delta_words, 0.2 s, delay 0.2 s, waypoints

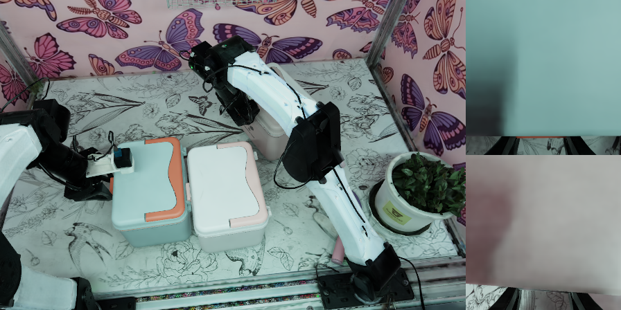R 30 656 568, 26 93 28, 52 11 -85, 45. L -280 656 349, 38 92 4, 16 -2 -99, 43. Camera 782, 0 83 56, 100 0 0

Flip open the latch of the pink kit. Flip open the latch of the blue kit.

R right 6 up 2 near 1 tipnear 1 ccw 7 tipright 2 close 15 L left 23 up 2 away 1 tipaway 1 ccw 1 close 12
